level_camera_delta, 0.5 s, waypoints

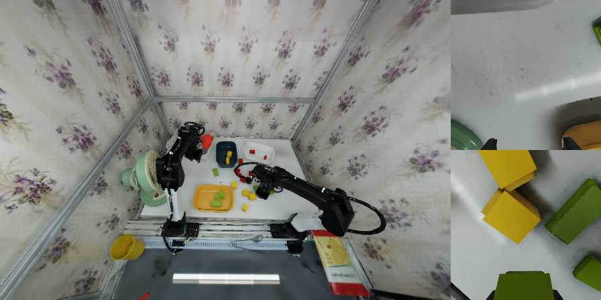R 226 765 323, -2 100 5, 55 -3 84, 31. L -186 699 523, 1 100 -1, 96 -1 -28, 43. Camera 854, 1 75 66, 100 -2 0

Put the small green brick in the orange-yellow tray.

R347476473495576501469 L500500500500500500499
